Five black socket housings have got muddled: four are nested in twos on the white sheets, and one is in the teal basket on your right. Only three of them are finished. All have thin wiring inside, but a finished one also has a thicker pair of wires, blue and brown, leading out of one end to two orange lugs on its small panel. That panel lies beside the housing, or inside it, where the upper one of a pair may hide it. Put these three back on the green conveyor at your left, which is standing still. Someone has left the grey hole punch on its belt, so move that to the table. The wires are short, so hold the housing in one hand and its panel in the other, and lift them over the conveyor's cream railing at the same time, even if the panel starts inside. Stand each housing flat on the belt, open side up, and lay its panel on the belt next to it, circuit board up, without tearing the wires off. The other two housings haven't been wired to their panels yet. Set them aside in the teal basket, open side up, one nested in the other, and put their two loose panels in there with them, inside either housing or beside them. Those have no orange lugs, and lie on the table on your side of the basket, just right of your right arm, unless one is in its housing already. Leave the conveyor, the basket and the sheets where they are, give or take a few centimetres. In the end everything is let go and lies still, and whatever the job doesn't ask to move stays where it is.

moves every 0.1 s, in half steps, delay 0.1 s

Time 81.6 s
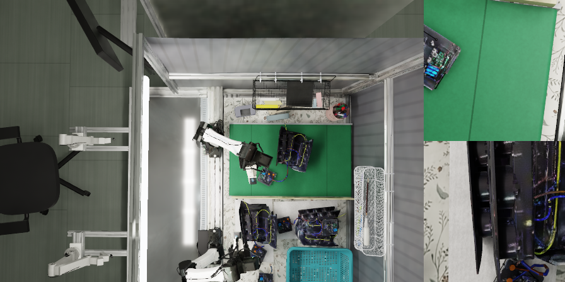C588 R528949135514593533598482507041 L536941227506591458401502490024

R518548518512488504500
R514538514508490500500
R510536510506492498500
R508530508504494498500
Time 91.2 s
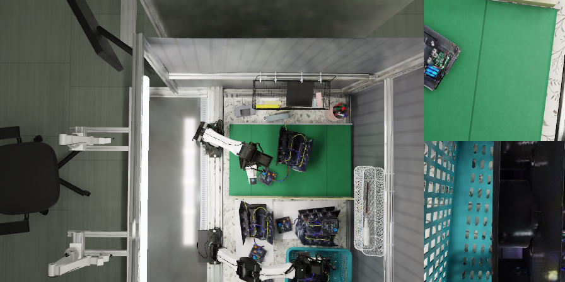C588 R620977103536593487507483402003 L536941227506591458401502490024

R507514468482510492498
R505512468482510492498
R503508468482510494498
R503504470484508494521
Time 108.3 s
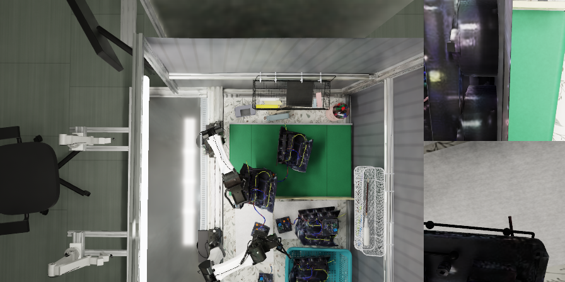C588 R555956142516598507478510403027 L526939211527595485404528500003

R489484550496504504490 L487522552498514508498
R493478566498502502490 L487532566500514510498
R495484548 L489522544498512508498
R493488546 L487522540496514508498
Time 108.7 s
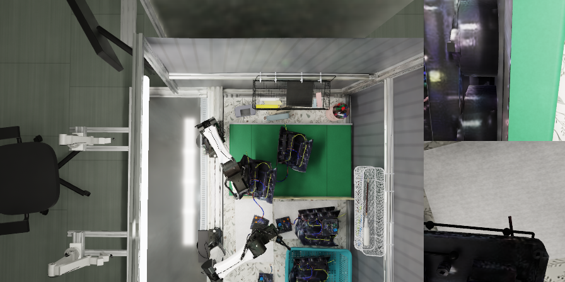C588 R554952153516598509481512403027 L526941222527595485404527502003

R489488552496504502490 L485528538496516510498
R489484572 L485536550496516512498
R493490552 L487526532496514510498
R491496550496504500490 L482526524494516510498
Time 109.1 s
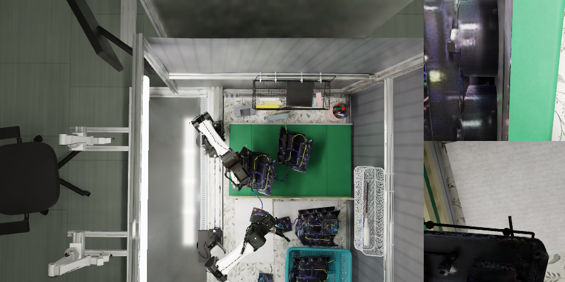C588 R552948164516598510482513402027 L525944233525596485404526504003

R485500552496504500490 L480532522494518510498
R481500570 L481538532492516510498
R487502554 L484528518492514508498
R485512550496504500490 L484526510490516508498
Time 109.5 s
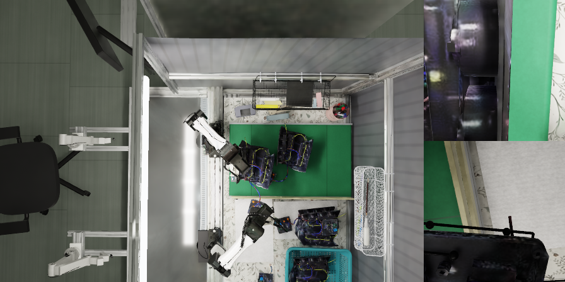C588 R549947175516598511484514402027 L523947241524596486403525506003

R479518552494504500490 L484532508490518508498
R473520569494502500490 L484540516490518510498
R481518554 L486530504488516508498
R481530546494504500490 L490526496486520506498
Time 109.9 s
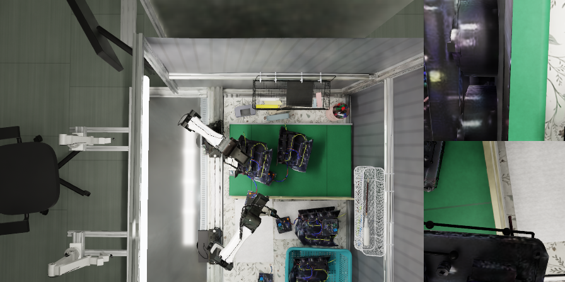C588 R544949185515598511486513402027 L521951248523596486403524508003

R477540542494506500490 L492526494486520506498
R471550557494504498490 L494534498484520506498
R477544546 L496526490484518506498
R481556536494504500490 L502522484482520504498
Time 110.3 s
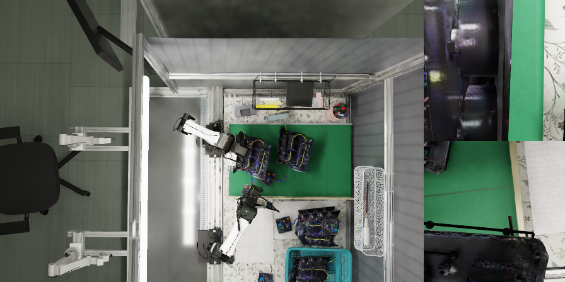C588 R538954193513599509486511402027 L520955253522597486403524511003

R482568526494506500490 L510520482482522502498
R474586526490504502490 L512524486480520502498
R480574522490502502490 L512518480480518500498
R482576520492502500490 L514520476478520498498
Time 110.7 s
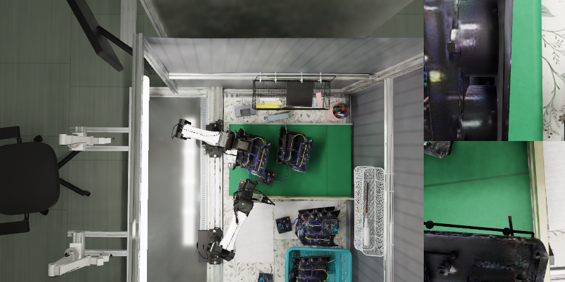C588 R535962196512599506486508401027 L520957256520597487403522513003

R482580516492504500490 L518522474478520496498
R474596512490502500490 L520530480476518496498
R480576512492502500490 L518522476478516496498
R484580508494502500490 L517530472476516494498
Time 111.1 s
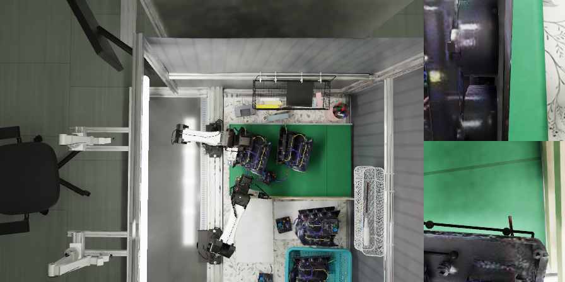C588 R531973198510599503486505401027 L522961259520597486404522515003

R488582506 L517538470476516492498
R486588502494502498490 L517544470476514494498
R490586502494502498490 L515548468476512494498
R496576504 L517546464476512494498
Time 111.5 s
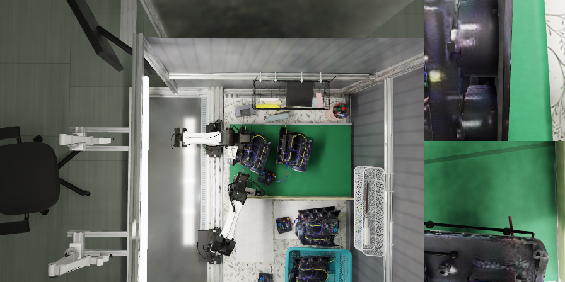C588 R529984199510599502485504401027 L522968260520597486404523519003

R502558500 L515536462474510494498
R502548496 L513528462476508494498
R502544494 L513524462474508494498
R500542490 L511522460476508494498
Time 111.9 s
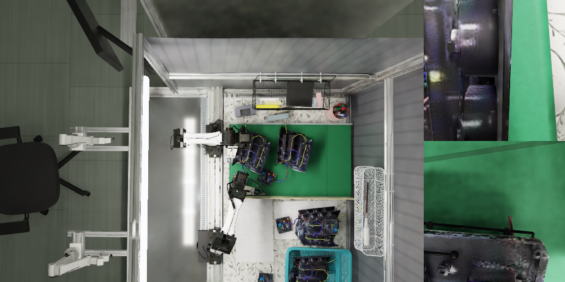C588 R529989200510599504485505401027 L523973260521597486405524520003

R500540488494500498490 L509520460476508496498
R500532490494500498516 L509512464478506498522
R500526488492500498516 L507508468480506498522
R500520488492500500513 L502508474484504502515
